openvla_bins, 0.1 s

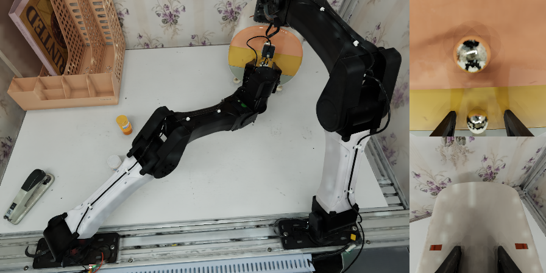R 198 -350 748, 20 -33 92, 97 22 -14, 40. L 184 -227 823, 24 -77 59, 97 22 -12, 54. Camera 718, -1 -53 -85

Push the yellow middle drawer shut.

128 128 128 128 128 128 117 128 130 124 129 129 128 159
